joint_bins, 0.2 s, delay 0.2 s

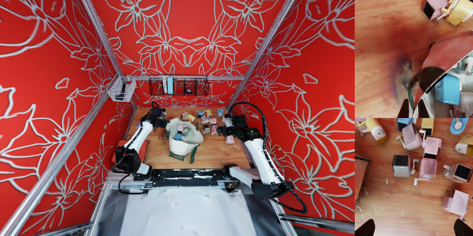R joints 7 60 70 -63 1 -1, 260 -274 249, 61 7 -79, 13 -99 2, 91. L joints -14 82 74 -47 9 0, 353 181 198, 50 -29 -81, -32 -94 14, 10. Camera -149 80 879, 64 -1 -77, -1 -100 1

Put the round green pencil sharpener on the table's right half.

165 150 159 115 127 133 252 128 128 128 128 128 128 0
